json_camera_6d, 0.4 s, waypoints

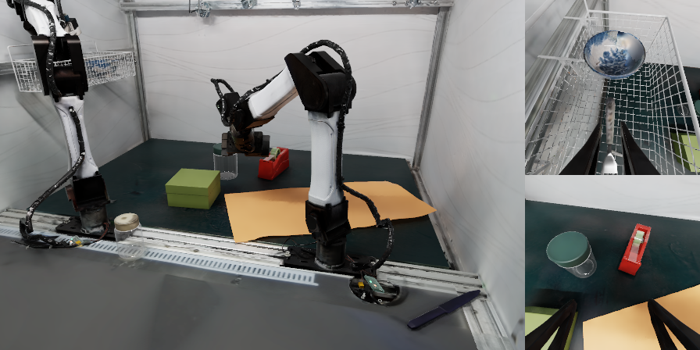R -46 -71 1106, 5 26 96, 100 2 -6, 94. L -576 -336 1116, 11 32 94, 99 5 -13, 28. Camera 495, 0 -92 -39
{"right": {"position": [-0.046, -0.071, 1.106], "rotation": [0.038, -0.965, 0.259, 0.998, 0.023, -0.062], "gripper": 0.094}, "left": {"position": [-0.576, -0.336, 1.116], "rotation": [0.089, -0.945, 0.313, 0.990, 0.050, -0.133], "gripper": 0.028}}

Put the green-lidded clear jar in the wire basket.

{"right": {"position": [-0.046, -0.071, 1.106], "rotation": [0.039, -0.966, 0.257, 0.998, 0.024, -0.061], "gripper": 0.094}, "left": {"position": [-0.560, -0.415, 1.071], "rotation": [0.100, -0.992, 0.079, 0.989, 0.090, -0.119], "gripper": 0.028}}
